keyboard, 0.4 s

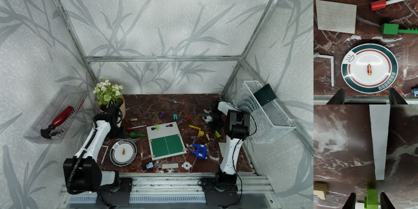R 438 880 468, 12 94 -33, 93 1 37, 33. L -245 748 368, 0 99 13, 100 0 1, 59. Camera 902, 0 77 64, 100 1 0

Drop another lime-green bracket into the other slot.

R> f1 x1
